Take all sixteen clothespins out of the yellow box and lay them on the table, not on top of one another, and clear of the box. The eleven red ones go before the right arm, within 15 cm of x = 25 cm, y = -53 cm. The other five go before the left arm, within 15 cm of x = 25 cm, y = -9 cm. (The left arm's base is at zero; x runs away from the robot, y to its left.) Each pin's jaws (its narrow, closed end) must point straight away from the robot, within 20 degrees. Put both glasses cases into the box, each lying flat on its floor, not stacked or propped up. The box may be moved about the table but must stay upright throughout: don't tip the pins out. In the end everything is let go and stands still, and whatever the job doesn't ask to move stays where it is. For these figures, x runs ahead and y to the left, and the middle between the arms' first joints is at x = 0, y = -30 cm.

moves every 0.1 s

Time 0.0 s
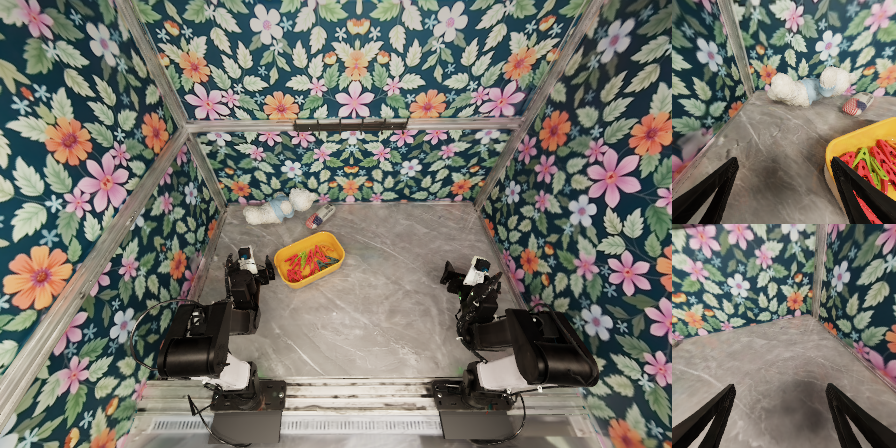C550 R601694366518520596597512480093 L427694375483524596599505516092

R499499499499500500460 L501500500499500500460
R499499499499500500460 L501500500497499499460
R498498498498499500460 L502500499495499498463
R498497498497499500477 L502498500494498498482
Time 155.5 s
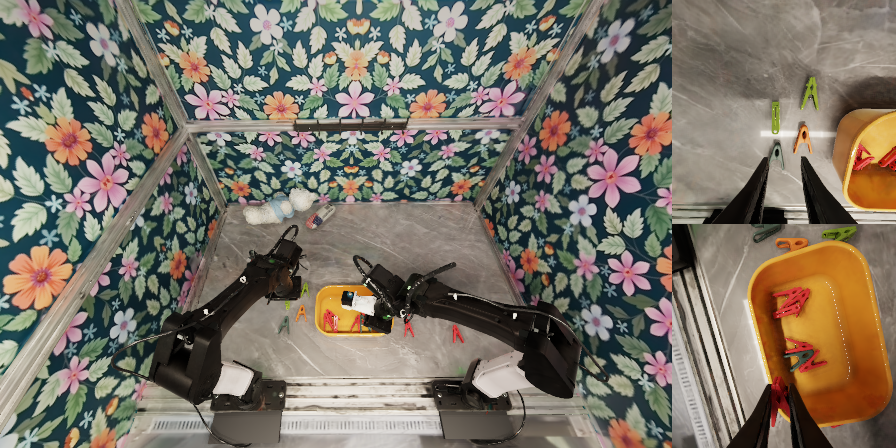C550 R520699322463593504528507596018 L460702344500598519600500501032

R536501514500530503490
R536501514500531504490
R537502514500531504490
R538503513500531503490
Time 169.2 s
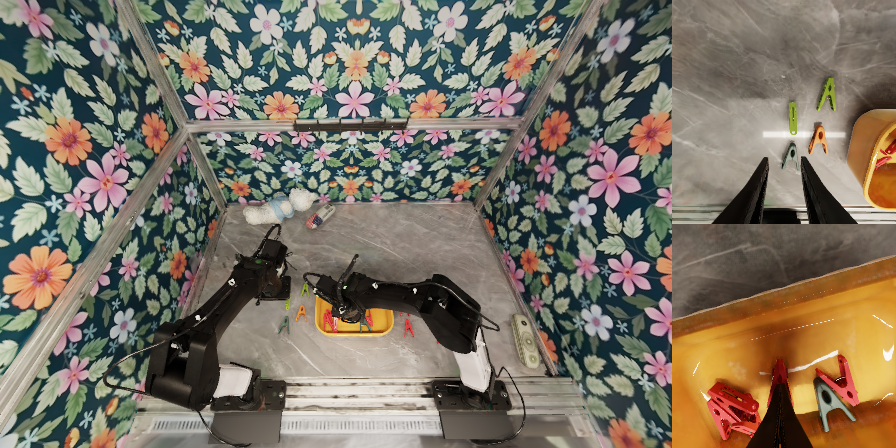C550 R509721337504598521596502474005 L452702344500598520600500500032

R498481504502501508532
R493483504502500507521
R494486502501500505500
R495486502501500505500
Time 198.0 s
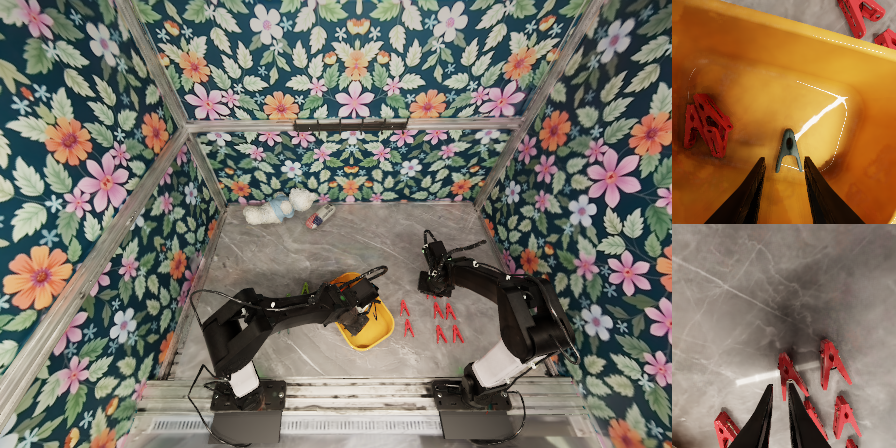C550 R578718357504597524596502473016 L512714328522596519569498427038

R500464486504500501500
R501472478497500499500
R501486478494500498500
R500487480494500498500
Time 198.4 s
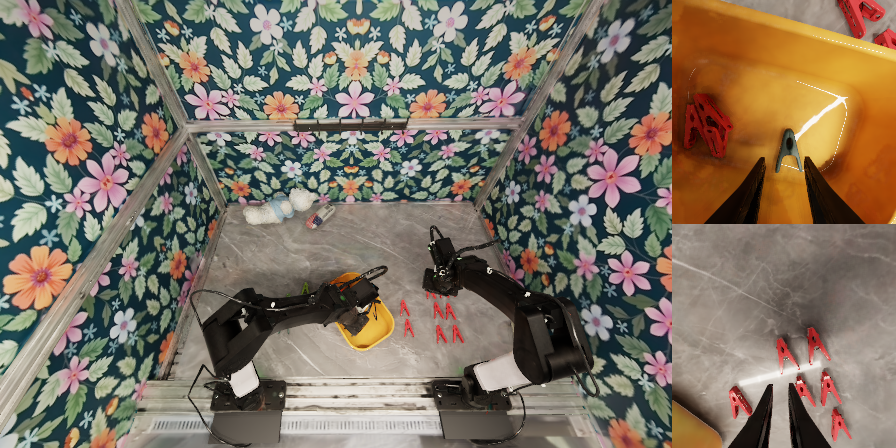C550 R579710354504597526596503472016 L512714328522596519569498427038

R498486482495499499500
R497483485497499499500
R497483487497499500500
R498489489
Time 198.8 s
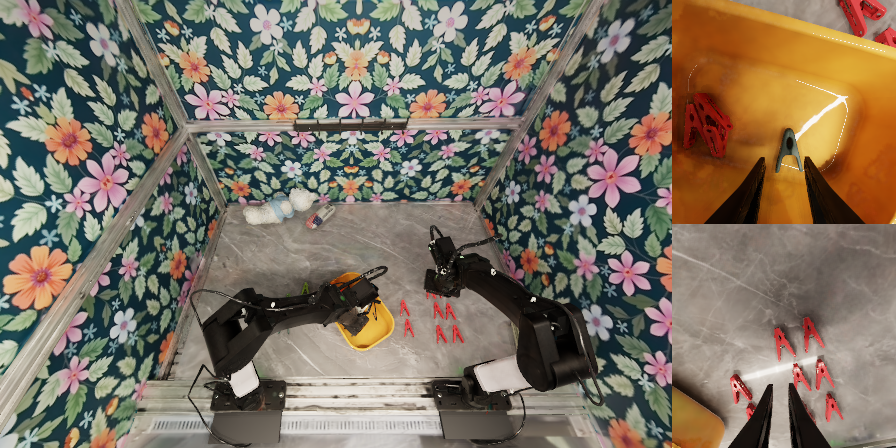C550 R578707350505597522596501471016 L512714328522596519569498427038

R498490490
R497490490
R497488490499499500500
R496487491
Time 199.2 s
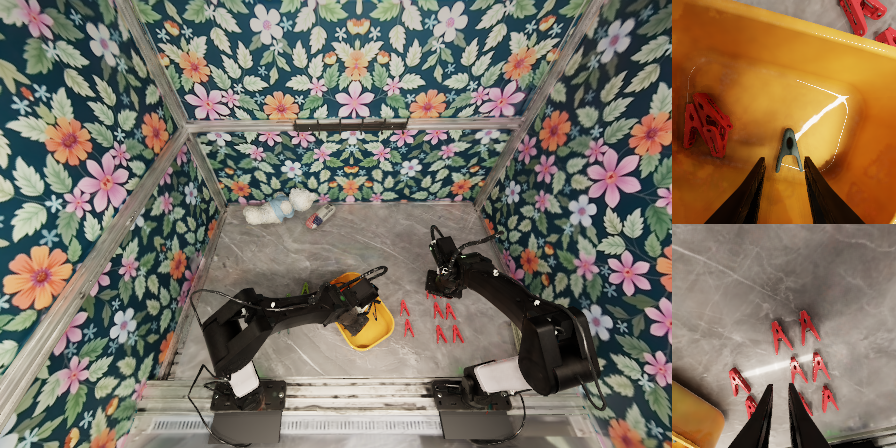C550 R579705348506598520596500471016 L512714328522596519569498427038

R496488492499499500500
R497491493
R497493495
R498494496
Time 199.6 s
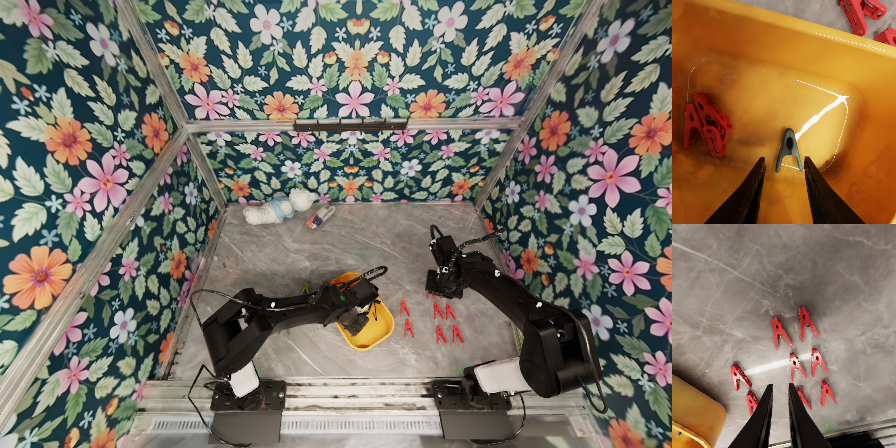C550 R578704347506598518596499471016 L512714328522596519569498427038

R497494497
R497494497
R497495498
R498495498
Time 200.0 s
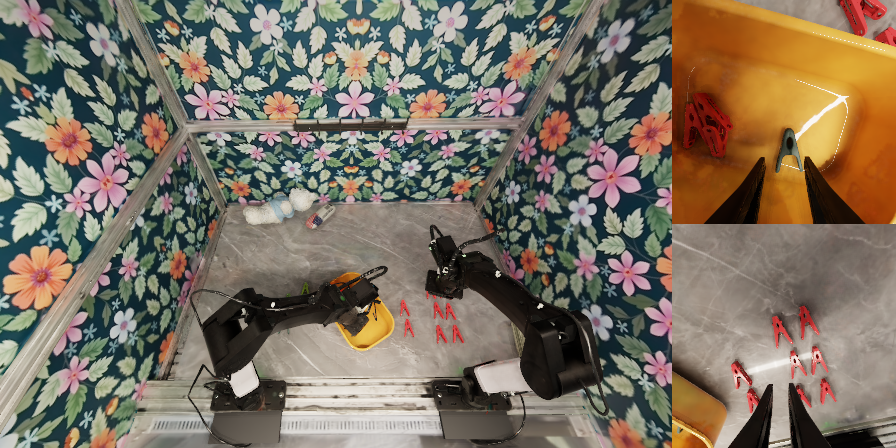C550 R578703346506598518596500471016 L512714328522596519569498427038

R499497499
hold
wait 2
L504505501499501501500
L508510501498501502500
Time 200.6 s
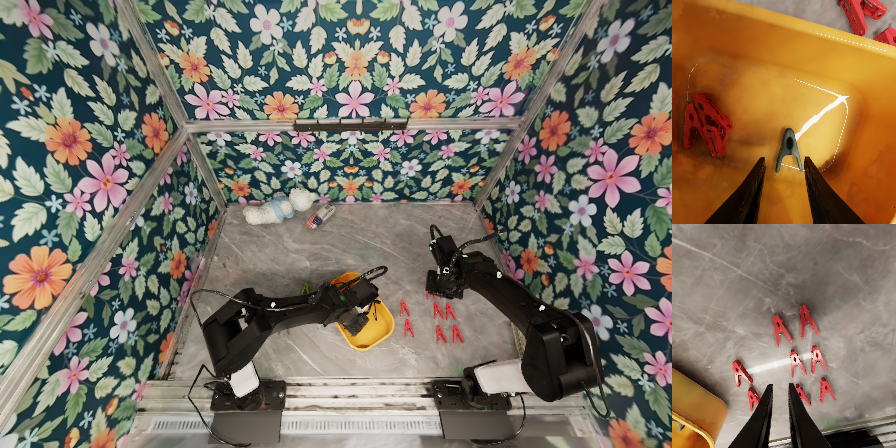C550 R578702346506598519596500472016 L512715328522596518569498427038

L510518501496501504500
L511523502496501506500
L510519503497501505500
L507515503497500504500
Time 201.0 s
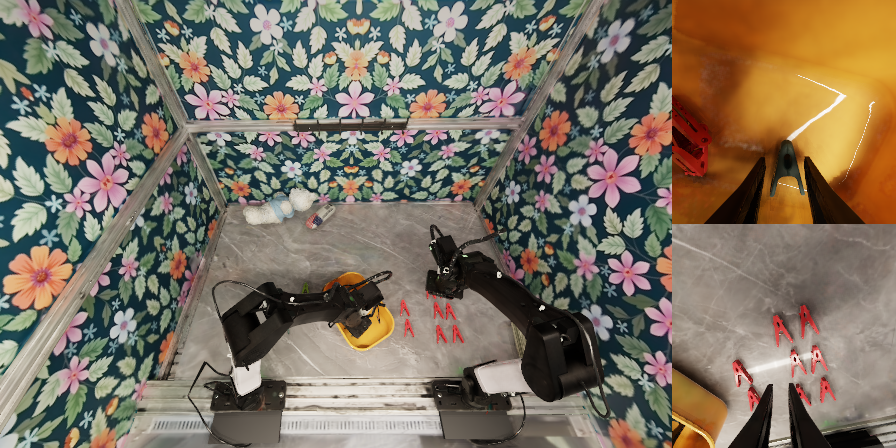C550 R578702346506598519596500472016 L513723327515598514568500427038

L506507503
L506502503
L505500503
L504500502
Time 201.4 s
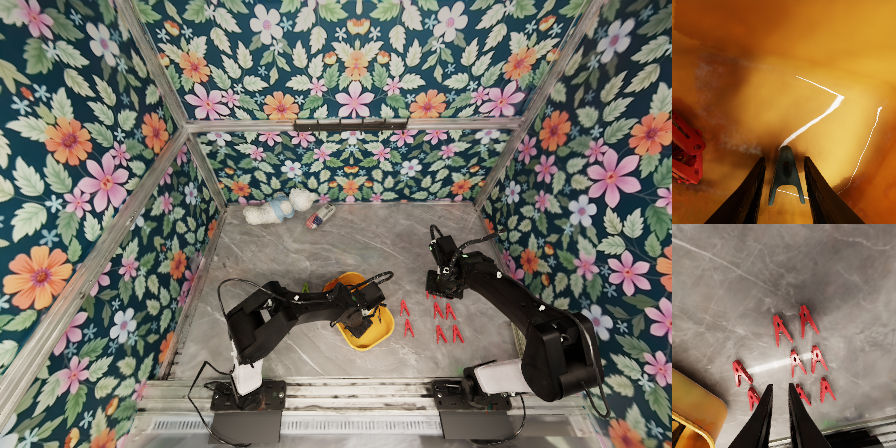C550 R578702346506598519596500472016 L514724328514598514568500427038

L504501502500500500474
L503501502500500500474
L501501501500500500487
L501500500500500500491
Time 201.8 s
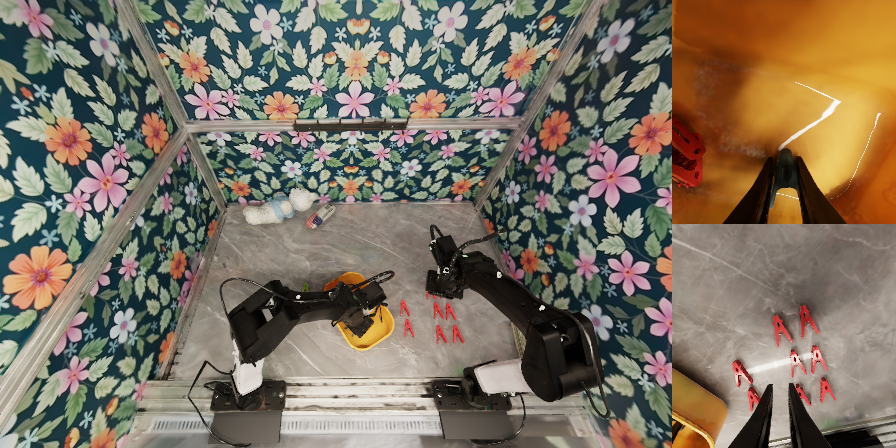C550 R578702346506598519596500472016 L515724328514598514568500427023

L500493500501500498491
L500485500502500496491
L500470500505500492490
L500456501507500488490
L500446500509500486490
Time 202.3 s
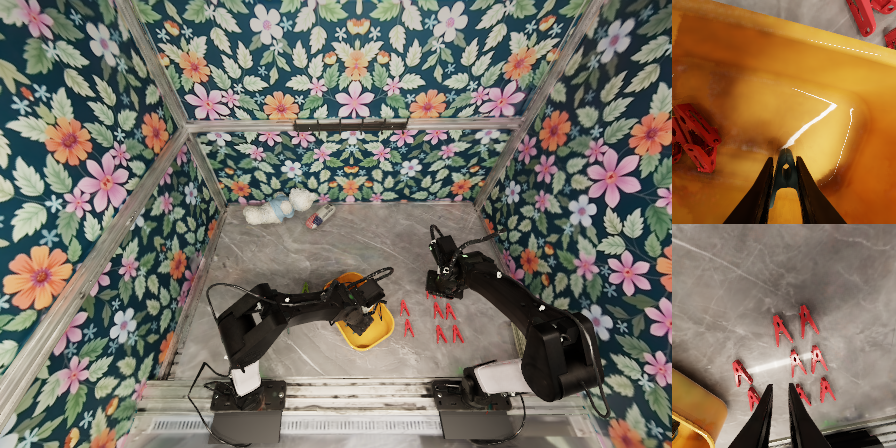C550 R578702346506598519596500472016 L516715329522596518568498427023

L499446500509500485490
L497459498507500489490
L495471497505500492490
L495485497502500496490
